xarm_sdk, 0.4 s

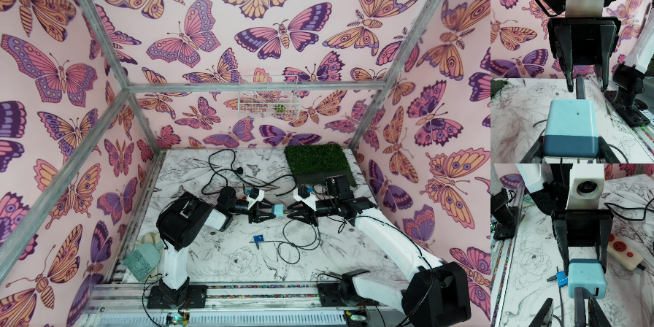R 229 -106 197, 12 88 -45, 98 -18 -9, 30. L 254 -48 159, -17 -98 3, -98 17 8, 40. Camera -121 60 871, 66 0 -75, -1 -100 0
right.set_servo_cartesian([228.7, -106.0, 197.4, -168.6, -62.5, 69.7])
right.set_gripper_position(278)
left.set_servo_cartesian([254.1, -47.9, 158.6, 72.9, -85.1, 7.1])
left.set_gripper_position(373)

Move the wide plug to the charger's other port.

right.set_servo_cartesian([237.5, -100.2, 187.8, -170.8, -61.2, 69.8])
right.set_gripper_position(188)
left.set_servo_cartesian([254.4, -48.0, 157.3, 75.5, -84.9, 4.5])
left.set_gripper_position(0)
